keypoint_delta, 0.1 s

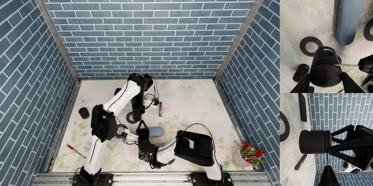R 10 743 398, -5 0 100, -2 -100 0, 2. L -16 727 465, -4 100 -3, 12 -3 -99, 56. Camera 889, 0 77 64, 100 0 0

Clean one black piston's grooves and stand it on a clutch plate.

R500500500500496500500504500 L502500503518502549495498455
